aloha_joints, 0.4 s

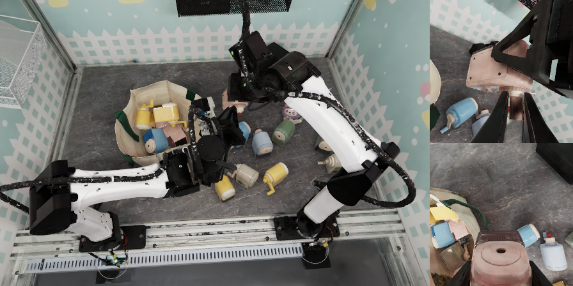R joints 38 91 108 -72 12 35, 314 -95 308, 55 20 -81, 5 -98 -20, 50. L joints -76 86 60 25 -53 -37, 243 -66 314, 94 -35 -3, -26 -76 59, 10. Camera -158 1 873, 49 -3 -87, -6 -100 0
[-1.318, 1.501, 1.039, 0.436, -0.931, -0.642, 0.11, 0.665, 1.588, 1.883, -1.251, 0.207, 0.613, 0.52]

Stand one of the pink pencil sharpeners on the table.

[-1.318, 1.501, 1.043, 0.436, -0.922, -0.644, 0.33, 0.665, 1.587, 1.881, -1.236, 0.220, 0.610, 0.09]
